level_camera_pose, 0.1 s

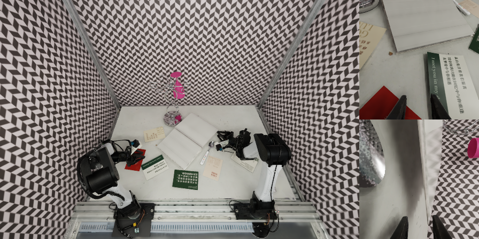R 256 845 549, -63 30 72, -15 -95 27, 28. L -237 816 385, 75 58 32, 47 -13 -87, 32. Camera 881, -1 78 63, 100 1 0
R564711387437530572485405527028 L441704346575558532547487413032

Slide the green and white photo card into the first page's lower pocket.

R560703385436530571496406535028 L442708341576554535549487414031
